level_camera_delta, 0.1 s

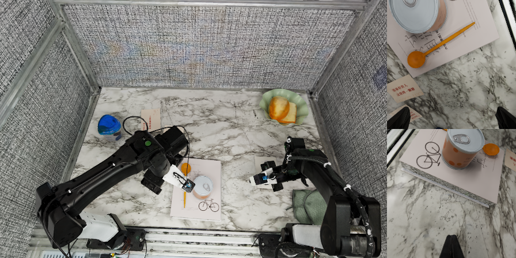R 220 823 323, -74 68 3, -23 -29 93, 0. L -92 746 312, 8 99 12, -54 14 -83, 92. Camera 933, 0 83 56, 100 0 0

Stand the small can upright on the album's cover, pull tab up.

done
